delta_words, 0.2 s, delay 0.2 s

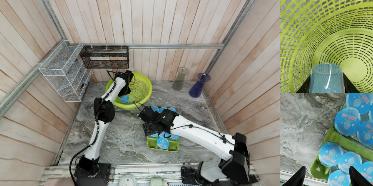R 74 643 260, -7 95 30, 95 -3 32, 74. L -146 717 571, -24 95 19, 87 12 47, 45. Camera 799, 0 77 64, 100 0 0

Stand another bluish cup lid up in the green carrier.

R left 21 up 67 away 35 tipaway 21 ccw 8 tipleft 4 open 8 L right 30 up 79 near 30 tipaway 1 ccw 1 tipright 14 close 45
